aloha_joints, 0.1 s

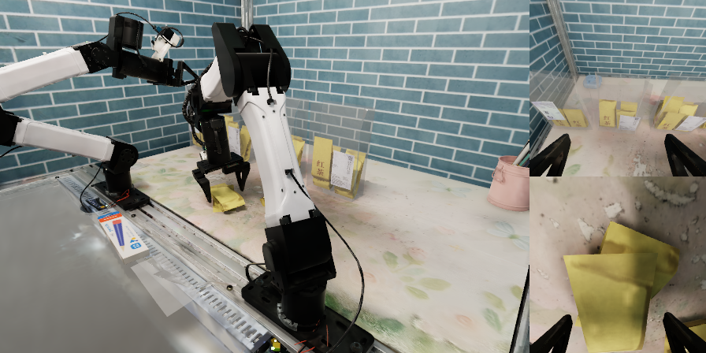R joints 68 124 95 -62 7 -6, 168 66 32, 10 -6 -99, 95 -28 11, 87. L joints -2 26 42 -31 -2 -3, 234 301 292, 96 0 -27, 1 -100 4, 92. Camera -292 -502 377, 67 63 -39, 68 -73 0
[-0.028, 0.456, 0.725, -0.542, -0.035, -0.058, 1.00, 1.195, 2.162, 1.662, -1.083, 0.119, -0.099, 0.94]

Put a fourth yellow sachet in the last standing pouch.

[-0.028, 0.456, 0.725, -0.542, -0.035, -0.058, 1.00, 1.195, 2.162, 1.662, -1.083, 0.119, -0.099, 0.90]
